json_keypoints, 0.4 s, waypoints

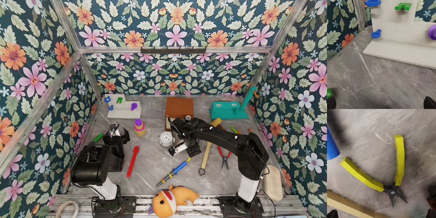R 267 -70 88, 14 -10 -98, 90 43 8, 92. L 366 357 91, 92 32 -25, 31 -95 -6, 93. Camera -119 66 889, 64 1 -77, 0 -100 -1
{"right": {"points": [250.2, -58.3, 206.1, 216.7, -94.7, 83.2, 317.4, -46.2, 92.6]}, "left": {"points": [255.9, 319.1, 121.0, 383.3, 303.4, 87.5, 348.2, 410.6, 94.7]}}

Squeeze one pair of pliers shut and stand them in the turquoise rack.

{"right": {"points": [252.4, -42.5, 191.7, 227.7, -97.6, 73.6, 307.2, -17.6, 73.6]}, "left": {"points": [256.0, 319.1, 121.1, 383.4, 303.5, 87.6, 348.3, 410.7, 94.8]}}
